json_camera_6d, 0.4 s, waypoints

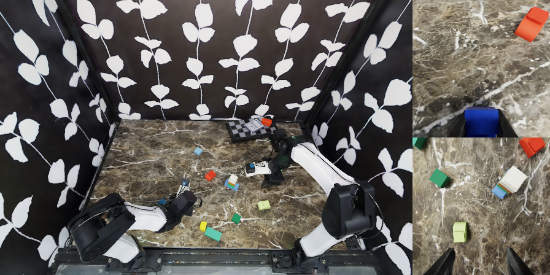R 228 175 833, -35 64 69, -11 -76 64, 60. L -92 274 907, 13 -7 99, 98 18 -12, 31. Camera 898, 1 -64 -77
{"right": {"position": [0.228, 0.175, 0.833], "rotation": [-0.931, -0.144, -0.334, -0.115, -0.756, 0.644], "gripper": 0.060}, "left": {"position": [-0.092, 0.274, 0.907], "rotation": [0.170, -0.981, -0.094, 0.977, 0.180, -0.117], "gripper": 0.031}}

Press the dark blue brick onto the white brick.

{"right": {"position": [0.228, 0.175, 0.833], "rotation": [-0.932, -0.144, -0.334, -0.115, -0.755, 0.646], "gripper": 0.061}, "left": {"position": [-0.051, 0.255, 0.867], "rotation": [-0.053, -0.954, 0.295, 0.974, -0.116, -0.197], "gripper": 0.000}}
